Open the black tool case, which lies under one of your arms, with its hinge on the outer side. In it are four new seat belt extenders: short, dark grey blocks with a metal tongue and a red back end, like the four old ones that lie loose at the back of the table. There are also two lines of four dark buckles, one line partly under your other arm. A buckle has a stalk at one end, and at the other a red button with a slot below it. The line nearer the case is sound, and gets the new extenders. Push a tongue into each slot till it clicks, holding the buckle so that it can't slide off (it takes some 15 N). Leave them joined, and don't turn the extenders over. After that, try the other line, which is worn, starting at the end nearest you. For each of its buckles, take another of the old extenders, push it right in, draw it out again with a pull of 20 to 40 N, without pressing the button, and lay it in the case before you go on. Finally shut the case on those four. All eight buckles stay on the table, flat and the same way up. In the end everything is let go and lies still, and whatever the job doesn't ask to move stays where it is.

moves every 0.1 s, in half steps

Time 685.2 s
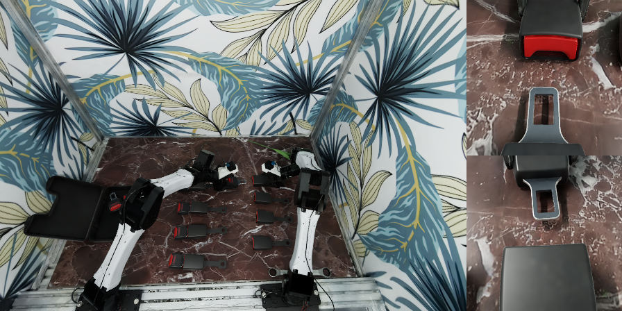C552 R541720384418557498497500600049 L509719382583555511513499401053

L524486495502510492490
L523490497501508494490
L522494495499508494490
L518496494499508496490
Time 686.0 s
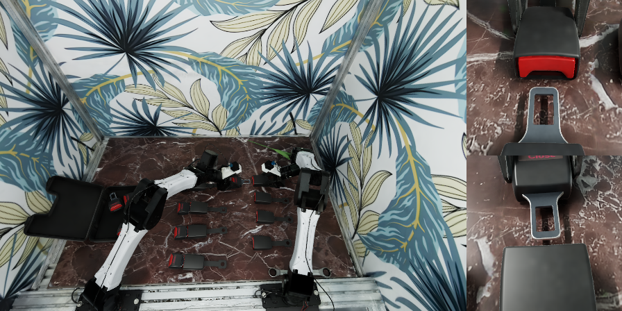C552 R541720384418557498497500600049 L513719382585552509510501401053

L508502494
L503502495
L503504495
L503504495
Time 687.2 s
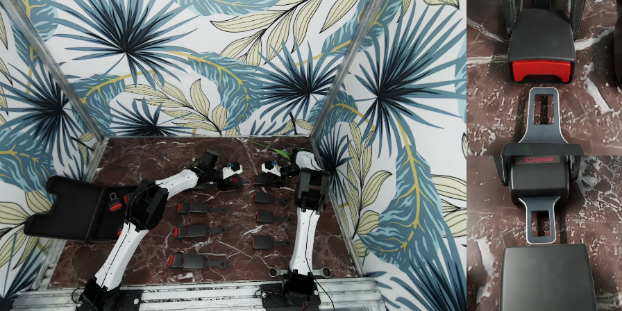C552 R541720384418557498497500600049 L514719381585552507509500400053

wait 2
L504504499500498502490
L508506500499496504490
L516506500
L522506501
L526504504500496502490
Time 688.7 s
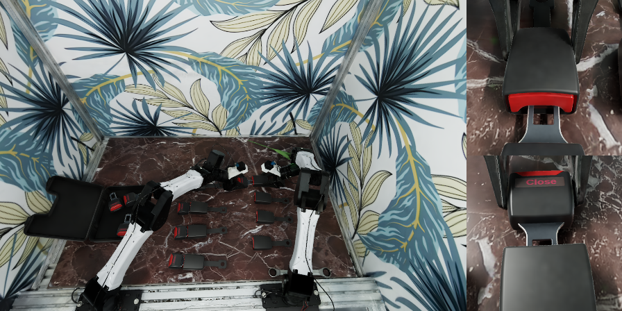C552 R541720384418557498497500600049 L520719382586551507508500400053

R427492486487494520490 L581444459517516477490
R421492470483496521490 L586444444515516477490
R415492456479500522490 L592444428515516479490
R430492474483494521490 L577448441513526480490
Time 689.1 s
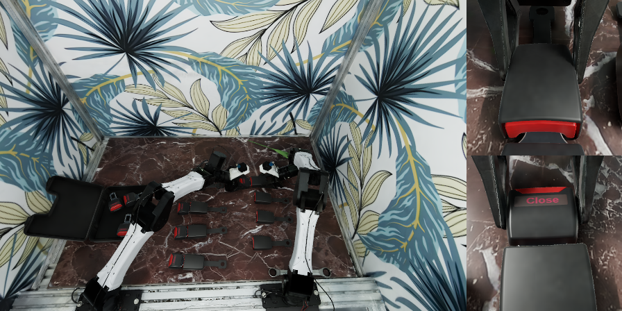C552 R539720383418557497497500600049 L522719381587549508509500400053

R428492490485482519490 L576446454516534483490
R429492486485490521490 L575444451516524483490
R427494471483506523490 L573442441513512480490
R422492464482496525490 L567448431510522482490
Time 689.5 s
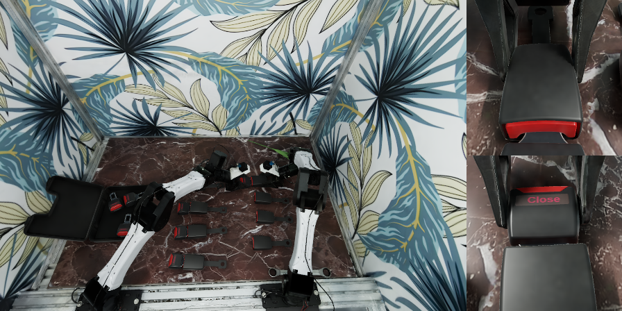C552 R539720383418557497496501600049 L523719381587549507508501400053

R423490477483482523490 L568452442512534484490
R426494490487486522490 L570448454514526485490
R428500490489496522490 L570444454514516483490
R444502483490502516490 L547460453507510487490
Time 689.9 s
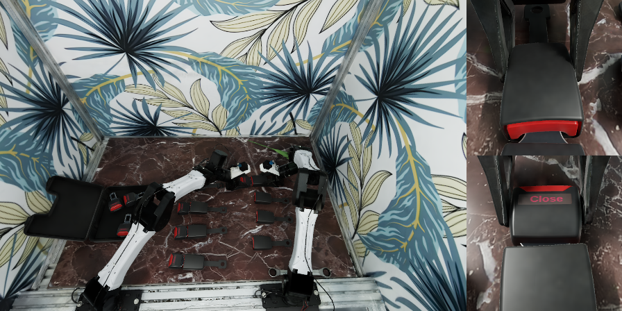C552 R540720384419558495494500600049 L523719382587549507507502400053

R462504487493502513490 L531472464502506492490
R473504492494502509490 L521482472500504498490
R483506494497500505490 L511490478497502503490
R483506494497500505490 L511490478
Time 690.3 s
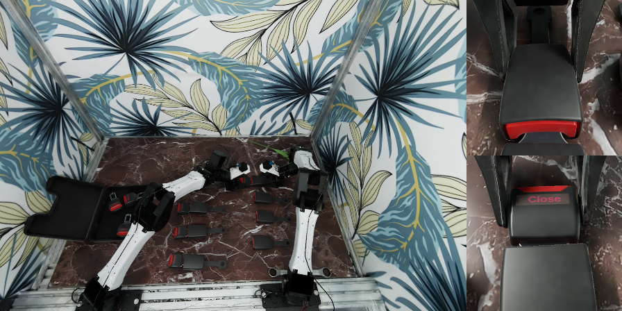C552 R539720384419558496495500600049 L523719382587549507507502400053

R493506496497502503490 L504496484495500505490
R500506500500504502490 L498500491495498505490
R506506501 L495502495494496507490
R512506503500504500490 L492504500494496507490
R516506504 L489506504492494508490
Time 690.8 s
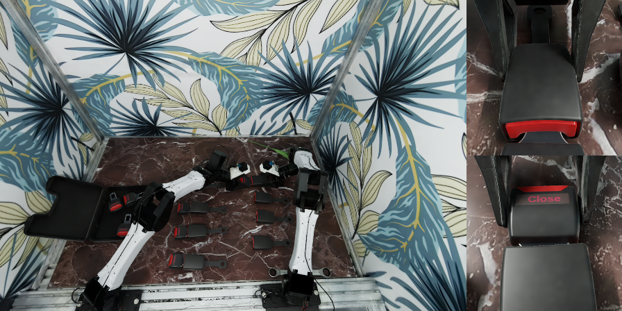C552 R539720384419558496495500600049 L523719382587549507508501400053

R515506505502504498490 L486508507492492508490
R521506507502506498490 L483510511494492509490
R525506508503506497490 L482512514494492507490
R525506508503506497490 L482512514494492507490
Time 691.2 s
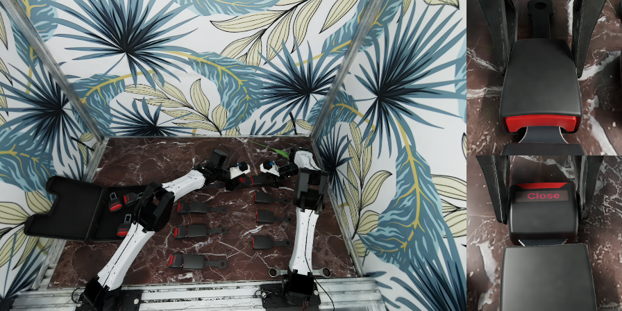C552 R540720384419558496495500600049 L522719382586551507508500400053

R521506507503506497490 L483512513497492505490
R521506507503506497490 L485512513497492505490
R521506507503506497490 L485512513497492505490
R521506507503506497490 L485512513497492505490
R521506507503506497490 L485512513497492505490
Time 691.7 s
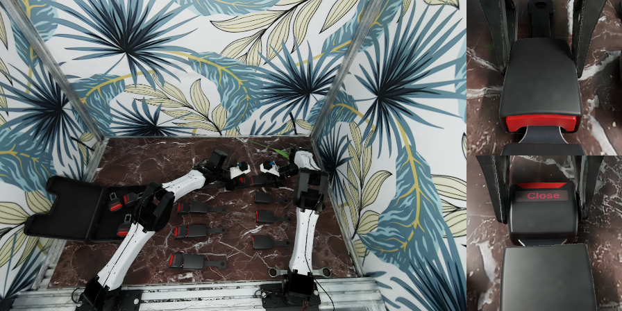C552 R540720384418558497496500600049 L522719382586551507508500400053

R521506507 L487512511497494505490
R519506506 L488512508497494505490
R519506506 L488512508497494503490
R517506506 L488512506497496503490
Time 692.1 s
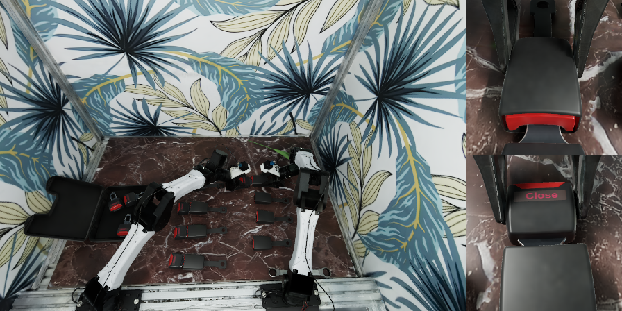C552 R540720384418557498497500600049 L523719382585552508509500400053

R516506504 L488510506
R514504503 L488510506
R514504503 L489510504
R514504503 L489510504
R512504503 L489508504
R512502503 L491508504
R512502503 L491508504
R512504503 L491508504
R512504503 L491508504
R512502503 L491508504
R512504503 L491508504
R512504503 L491508504
R512502503 L491508504
R539506507502502492490 L470516516493492505490
R567510511505504487490 L451526526490488506490
R583512515506506483490 L435536533485484511490
R595518515507508479490 L416548536482480516490
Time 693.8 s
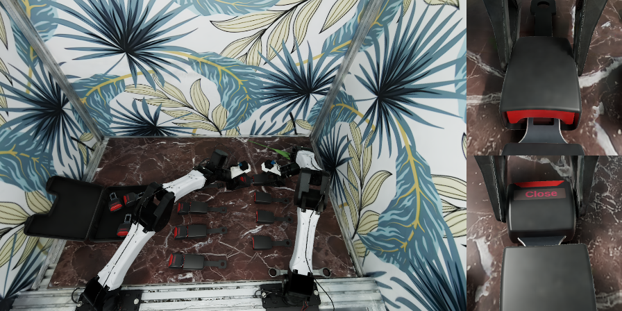C552 R541719385419558498497498600049 L523718383586550509509501400053

R595524513507508479490 L410554535477478519490
R596528511505510479490 L404560536476476523490
R551522499501512488490 L425552522481474520490
R480522487497506495490 L465554490483474519490
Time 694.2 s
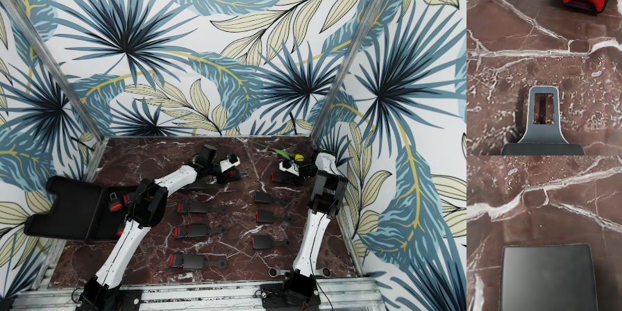C552 R564720388426566515512492599049 L511719392584552516520499402053

R437522490492480498490 L492550474482496516490
R437524496490460500490 L501544476481516512490
R446524494491476504490 L502548472483504513490
R442526468487502511490 L500556463487486513490
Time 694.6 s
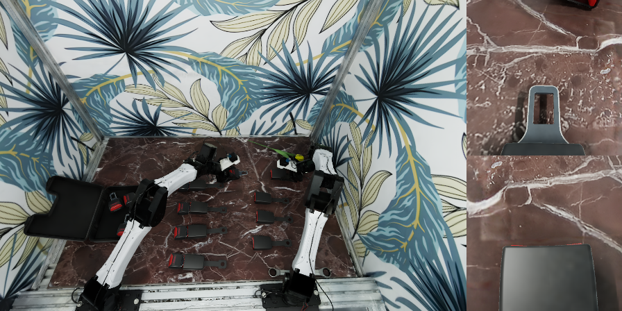C552 R563719391428569514506487599049 L510719393582554516521498402053

R427508449477496521490 L500532455490492508490
R426482473481480522490 L501508459490502506490
R420478492485474523490 L508486463492514500490
R404482479481476531490 L511464459495522497490
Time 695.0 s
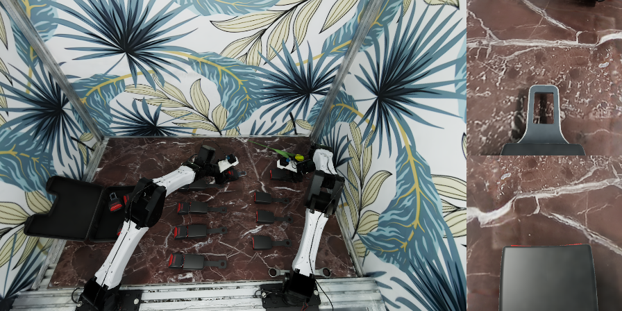C552 R562717391428568512505488599049 L509720392582555518523499403053

R393492455475482531490 L514448454497522495490
R392496459477484530490 L519434453497522493490
R401496467481488529490 L522424456502520490490
R410492474483490529490 L525418461505518489490
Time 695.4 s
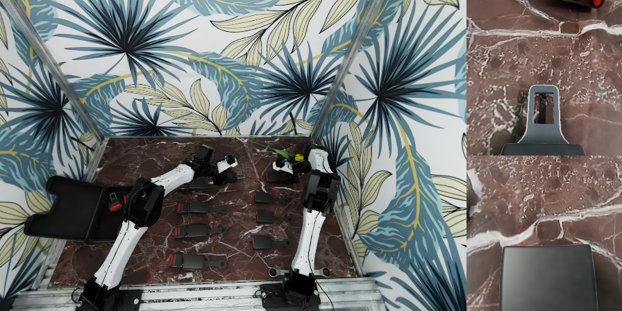C552 R557719387426567504500494600049 L507719388581557512519495402053

R411486478486492528490 L529420463509518486490
R410482480488494528490 L532420468512516484490
R408482479488494528490 L533420471514516483490
R409476484490494526490 L535420473515516481490
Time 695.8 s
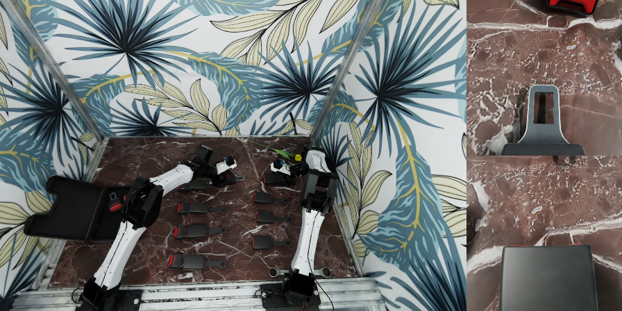C552 R554720386424565503501497600049 L506719386581558510518493402053

R419474488493492523490 L537420473517516481490
R427476488493492521490 L538420470517516479490
R431476487493494521490 L537420473517516479490
R434476485491494521490 L536418477517516481490
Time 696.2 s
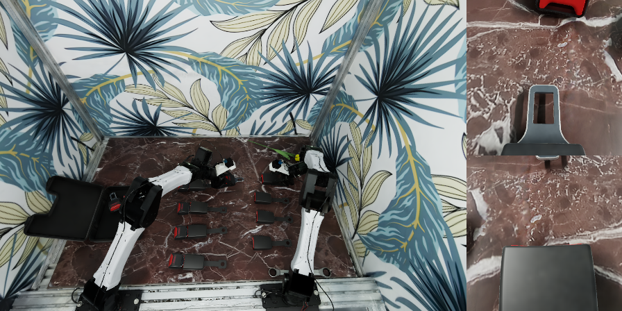C552 R552720386423564503500496600049 L505719384582557510517493402053

R434476485491494521490 L539420482517514481490
R436476486492494519490 L538420484517514481490
R440476486492494519490 L538418484517514481490
R456478488492498519490 L538418484516514483490
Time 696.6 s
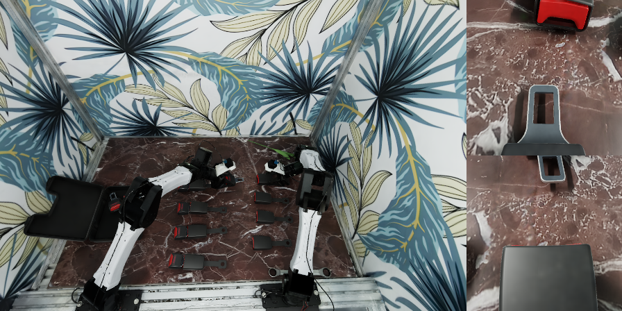C552 R545719385421561499496498600049 L506719383582556509516493402053

R477480493495502515490 L538420486516514483490
R495486497496502509490 L535424491516512485490
R502492498 L523438499515508487490
R506496501 L510462508512504490490
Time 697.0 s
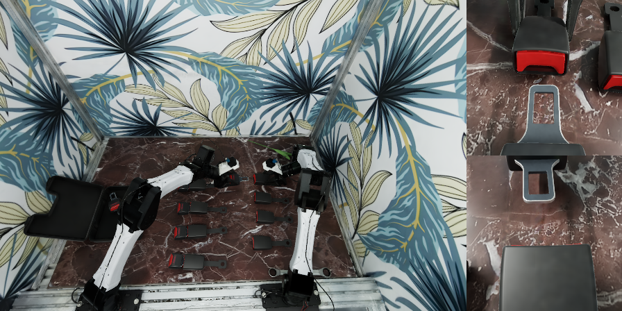C552 R542717384418557497497501600049 L510710381586551507510497401053

R507500504 L501484513507500495490
R507502506 L497502512
R505504505 L496506509
R501504504 L496506507
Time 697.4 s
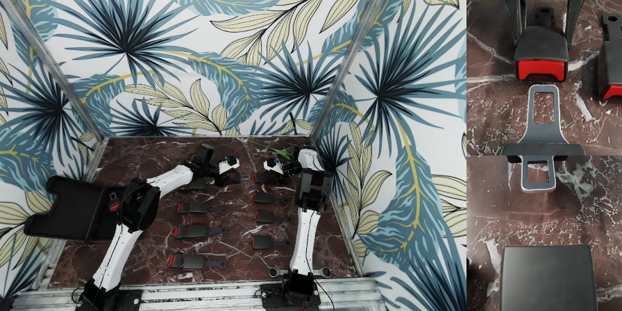C552 R543716384418557497497500600049 L511708381587549507509499400053

R500504502 L499506506
R500508500 L499508504
R500508500 L499508504
R500508500 L498512502
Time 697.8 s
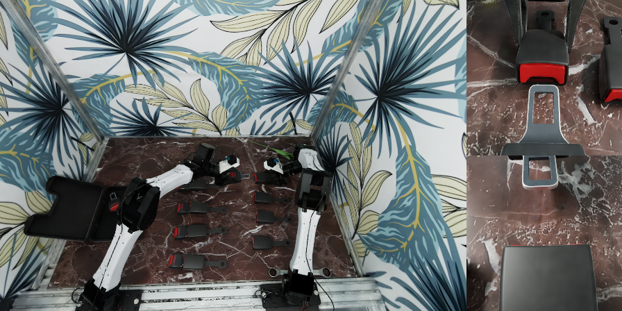C552 R543716385418557498497500600049 L511707382587549508509500400053

R500506500 L498514500
R500506500 L496516499
R500506500 L498516500
R500506500 L496516499
R494514499 L484502498493484503490
R490522498 L472490498489468504490
R486528497 L450474493487454505490
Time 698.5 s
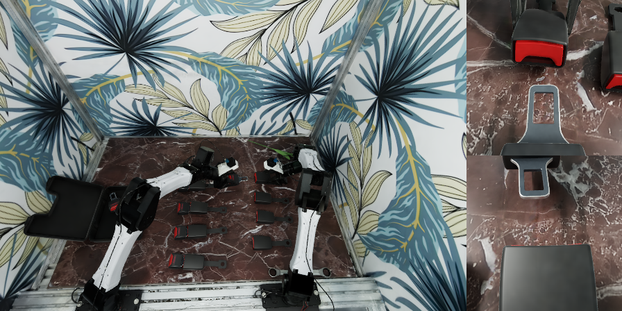C552 R543716385418557499497498600049 L508713379584553510516494401053

R485532495 L443434499491446502490
R485526495 L436402504501444496490
R489518495 L429398505505442495490
R491514496 L443424506505454495490
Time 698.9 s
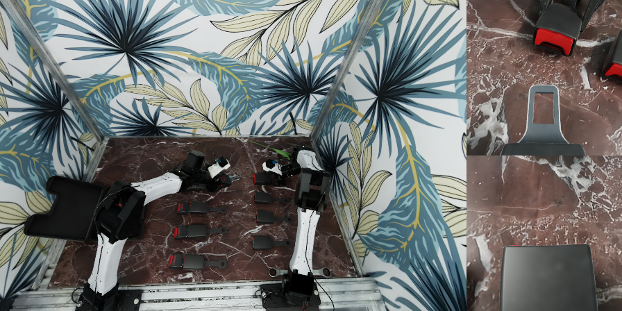C552 R542718385418557499497498600049 L498705376578556527539490408053

R493512494496502501518 L436446504500454498490
R494512492496502501518 L427462498498454498490
R494512492496502501516 L428470492496458499490
R495508495 L424462491498454498490
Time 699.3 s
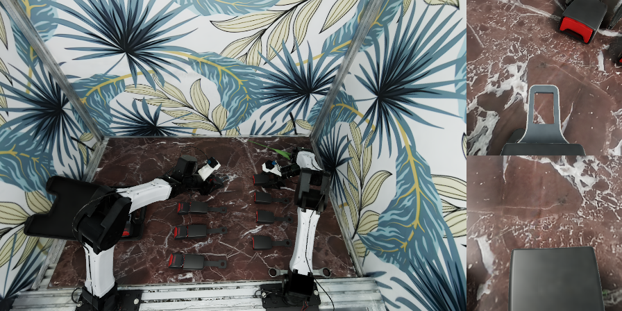C552 R542720384417556498498500600065 L488704373571559538555487418053

L421454495500450498490
L409460486498444500490
L403464486498442500490
L427470496500454498490
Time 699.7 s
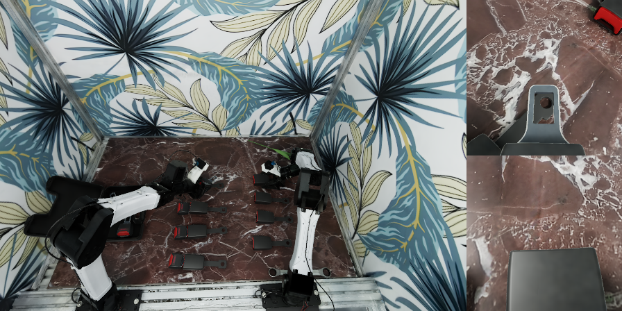C552 R541721384418557498498500600065 L476701368559562551572486432053

R512470501 L426476494500452498490
R520442500 L419482488498450500490
R520440500 L429484486498458500490
R525426499 L423478487498454500490
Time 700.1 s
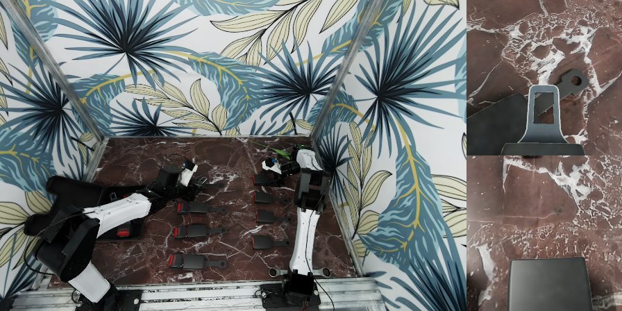C552 R541716385417556498498500600065 L467700366549564559584485447053

R532418495 L415482485496450501490
R530430494 L424490481495458503490
R529432490501502496500 L417494477493454503490
R524436485501504496500 L409496475493452503490
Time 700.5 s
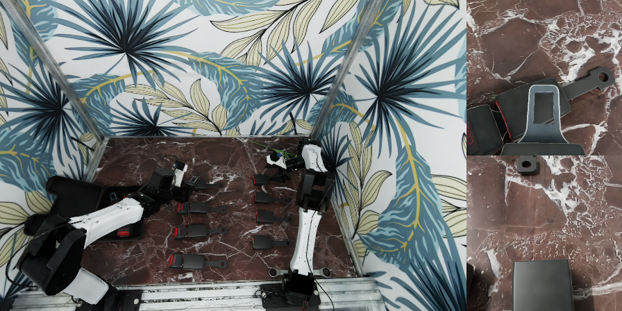C552 R545707386417556500499499600065 L458698363537566565592484463053

R519444488 L421500476493458503490
R524434501510504494500 L414498474493454505490
R530432511514506491500 L410498472493450505490
R528448512512504492500 L420500472493458505490
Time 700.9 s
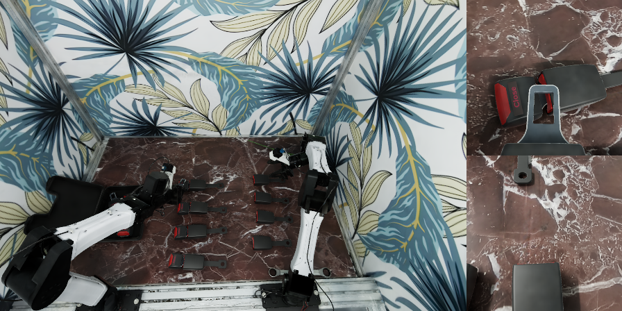C552 R547699387418557504501494600065 L448698360524569568597484481053

R523462505508504494500 L412500470493454505490
R517476498503502495500 L405502466490450506490
R512486494 L419506469492458506490
R512486494 L411506466490454506490
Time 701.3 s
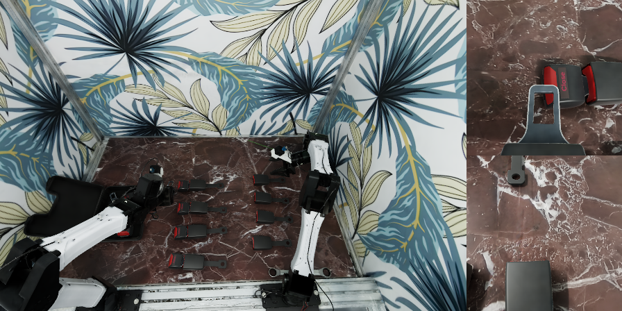C552 R548697388418557506502491600065 L439697357512572568599484500053

R512486494 L404506462490450506490
R511488496 L418506465492458506490
R509490498 L410504461492454508490
R505492497 L405506458490452508490
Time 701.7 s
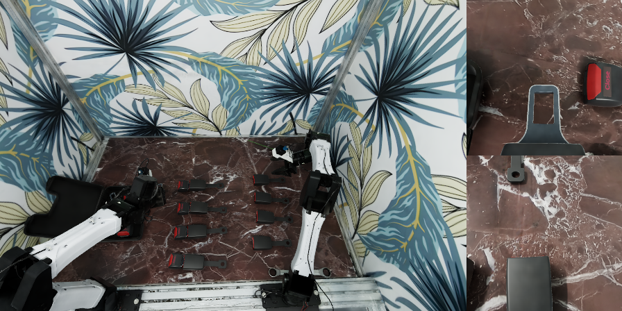C552 R549695388419559508502490600065 L429697353499575566597485518053

R501496496 L416508463490458508490
R499500496 L411506459490454508490
R497500495 L408506455490452510490
R497500497 L419502459492458508490
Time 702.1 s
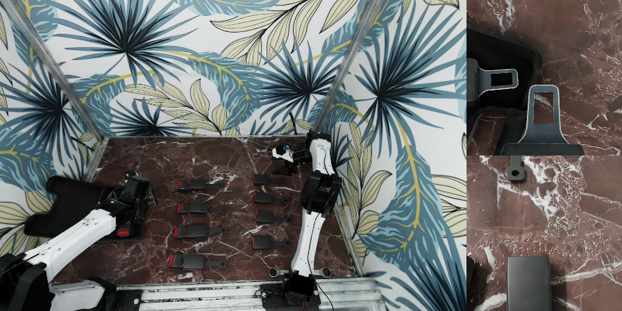C552 R550695388420559508502490599065 L418698349486579560592488537053

R497500497 L413498458492454510490
R498500498 L408498455492452510490
R497500497 L420496462494458509490
R499500496 L416490463493456511490
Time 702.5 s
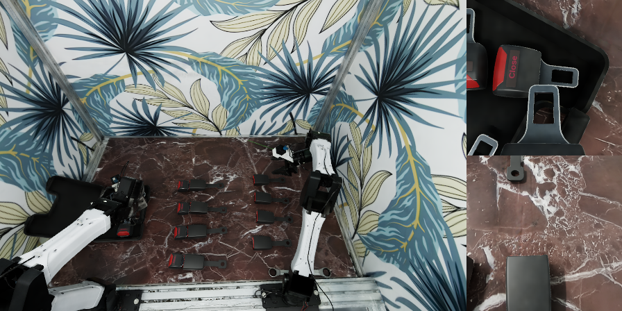C552 R550695388420559508502490599065 L408700345475582551584492554053

R497502495 L413488460493452511490
R497502495 L401490457493450511490
R497500495 L396494452493454513490
R497500495 L398504451493462513490
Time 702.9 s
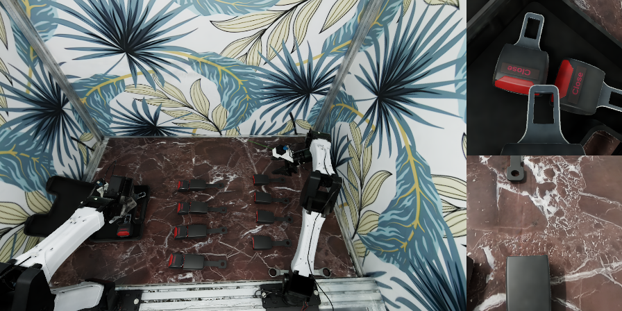C552 R550695388420559508502490599065 L396700341464583542571495571053

R499502496 L401510449493470511490
R497502495 L426512455495480511490
R497502495 L455532465495490511490
R499500496 L478542479498496510490
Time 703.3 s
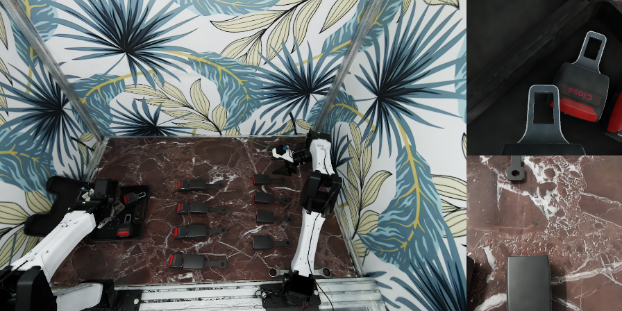C552 R550695388420559508502490599065 L386703336459584536562497578053

L483548484498498508490
L484538488498498508490
L484532490498496508490
L486530491498496508490
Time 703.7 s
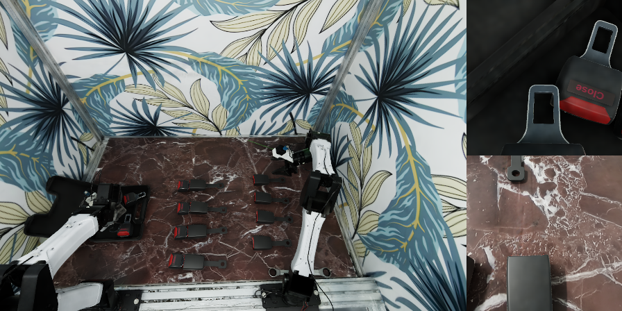C552 R550695388420559508502490599065 L385708336459583537563497578053

L488530489498496508490
L487530485496496507490
L487528485496496507490
L487526485496496507490
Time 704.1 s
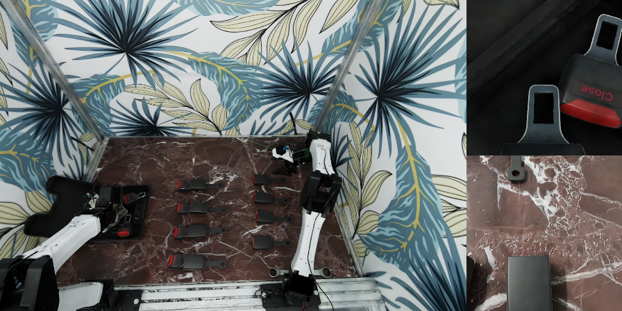C552 R550695388420559508502490599065 L385711336458583537563497578053

L487528485496496507490
L487524485496496507490
L487518483496498507490
L487512483496498507490
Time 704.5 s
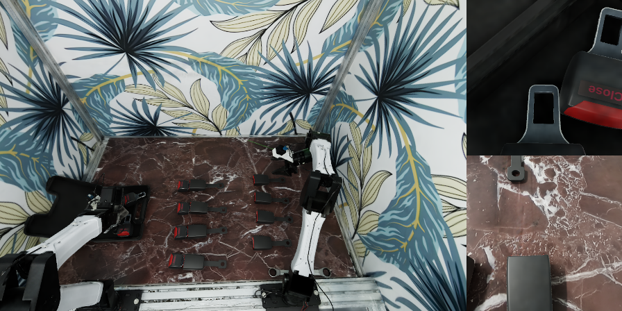C552 R550695388420559508502490599065 L385714336458583537563497578053

L487508483496496507490
L487508483496496507490
L487508483494496507490
L489506483496496507490
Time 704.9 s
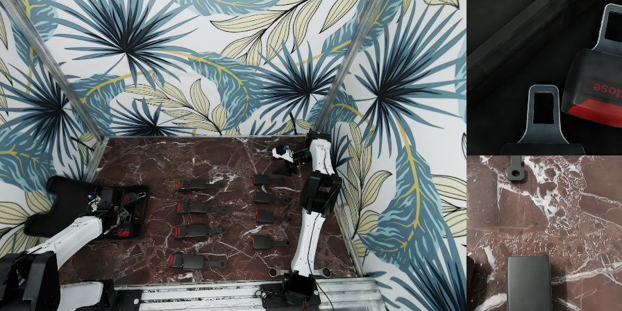C552 R550695388420559508502490599065 L385715336458583537563498578053

L489502487497496505490
L492502490
L495498497
L497498497
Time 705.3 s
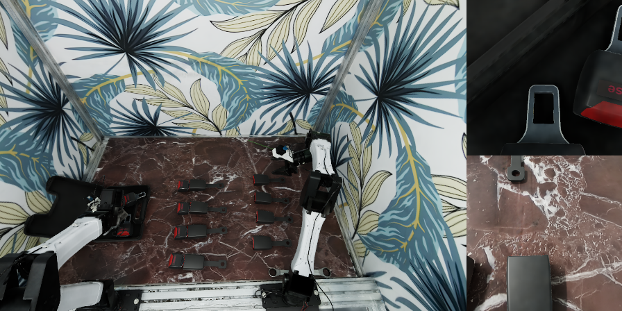C552 R550695388420559508502490599065 L384715334456582535562500578053

hold
R499500496
R499500496
R499500496
R499500496
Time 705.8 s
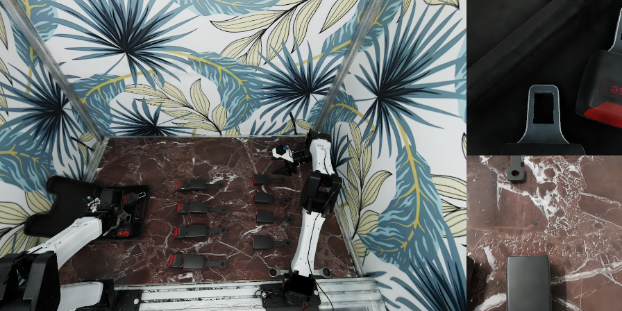C552 R550695388420559508502490599065 L383715334455582535562500579053

R497500495
R497500495
R499500496
R499500496 L500502502500500500508
R499500496 L500506502
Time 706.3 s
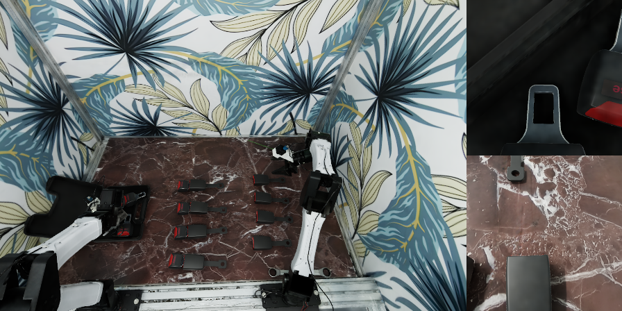C552 R550695388420559508502490599065 L383715334455582535562500579053

R499500496 L500512502500500500514
R499500496 L500516502
R499500496 L500514502
R499500496 L500514500500502500496
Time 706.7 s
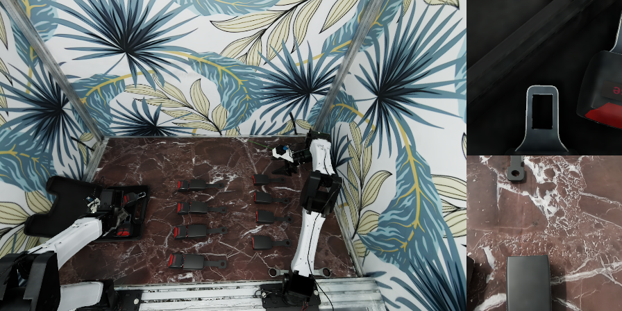C552 R550695388420559508502490599065 L383715334455582536562499579065

R497500495 L500512500
R499500496 L502512500
R499500496 L502510500
R499500496 L502510500
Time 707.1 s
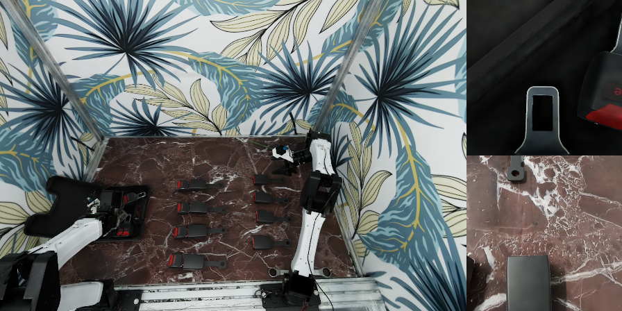C552 R550695388420559508502490599065 L383716334455582536562499579062

R499500496 L502510500
R470502487497498503494 L502488498
R441502479495496505494 L502466500
R419500478499494504500 L502444500
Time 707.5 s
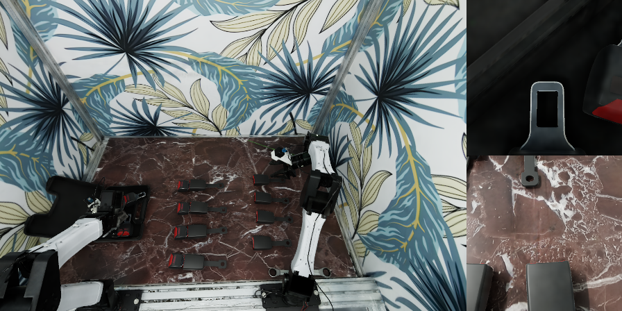C552 R546697382418558501501500600060 L383716333455583534562501578062

R407492495512494503494 L495420503502498500500
R407492512522494501494 L488412499504496501500
R417500531531496501500 L482414490500494502500
R422506538534498502493 L472434479498486508506
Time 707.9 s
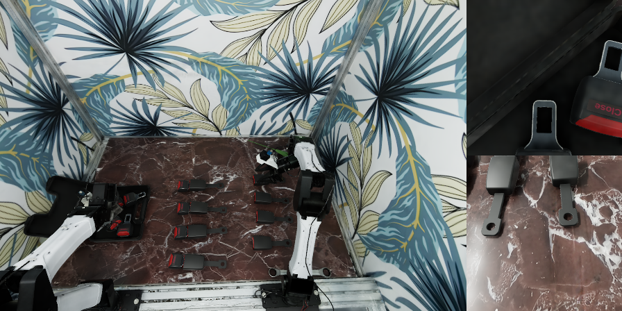C552 R530695374417555492496509600053 L381704335454581536560499580063

R421510540534500502493 L464448476499480512506
R417508539534500504500 L457460474500474516500
R415502542536498504493 L448458474504468517505
R412500544538498506493 L443450479508466518505
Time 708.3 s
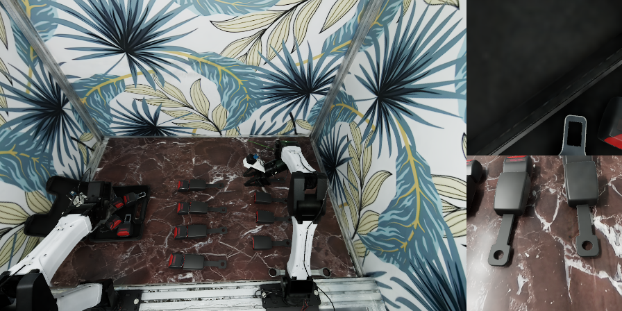C552 R517696369417554488493511599044 L375700331445578529551504586070

R411500541537498508500 L441448481512466519500
R409498539537500508494 L441450481512466521506
R405494540537500510494 L441450479512468521506
R404490542536498512500 L441448481512468521500
